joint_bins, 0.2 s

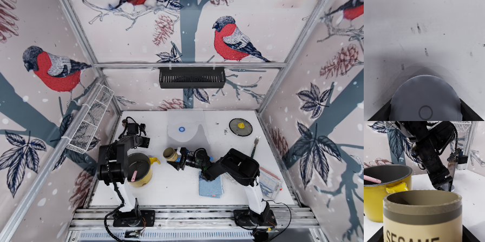R joints 48 123 48 73 -25 -1, 288 123 111, 28 96 -2, 96 -28 -2, 70. L joints 7 110 65 -15 8 15, 440 328 26, 49 -7 -87, -19 -98 -2, 74. Camera -98 64 897, 64 0 -77, -1 -100 0

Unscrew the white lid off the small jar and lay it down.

128 128 128 128 128 128 80 128 127 127 129 129 129 92
